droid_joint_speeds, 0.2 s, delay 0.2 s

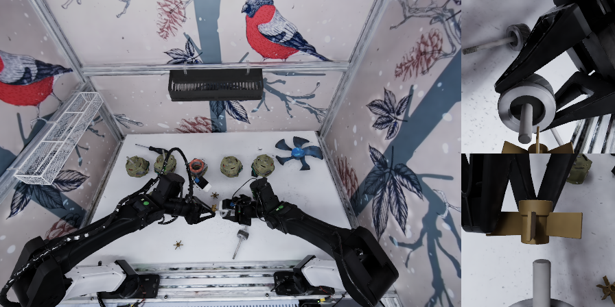R joints 34 72 33 0 -35 -42, 218 -38 132, 19 83 -52, 97 -7 24, 44. L joints -38 71 46 -20 35 -9, 199 20 173, 10 -79 -60, -73 -46 50, 32. Camera -121 -56 880, 64 0 -77, -2 -100 -1

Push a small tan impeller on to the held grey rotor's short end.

[0.00, 0.00, 0.00, 0.00, 0.00, 0.00, 1.00, 0.00, 0.00, 0.01, 0.00, -0.01, 0.01, 0.77]
